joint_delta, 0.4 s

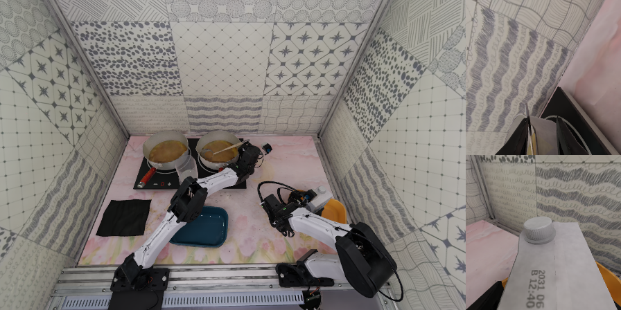R joints 33 72 30 -42 81 84, 232 -354 149, 53 -83 -17, -84 -54 2, 85. L joints -46 152 126 8 -40 53, 554 -121 126, 97 -8 -25, -26 -40 -88, 31. Camera -127 -21 890, 63 -2 -78, -2 -100 1

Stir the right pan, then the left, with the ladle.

R477352708251324325501 L514536581469515511499
